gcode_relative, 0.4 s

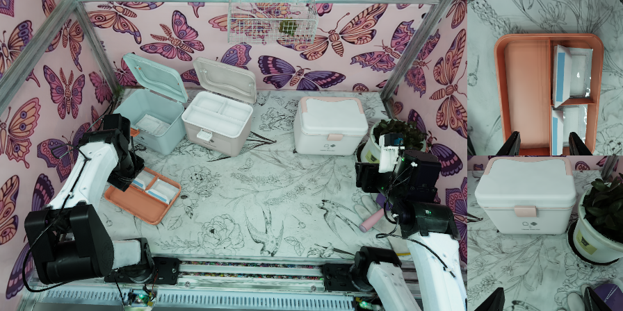R 242 -312 211, 82 0 -57, 1 -100 0, 70. L 230 369 122, 16 18 -97, 89 -46 6, 41. Camera -161 37 842, 56 3 -83, 4 -100 -1

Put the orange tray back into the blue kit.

T1 G91 G1 X0.0 Y0.0 Z0.0 A0.0 B0.0 C0.0 S69.7
T2 G91 G1 X-12.7 Y-2.7 Z-6.5 A0.4 B0.7 C-0.1 S39.9
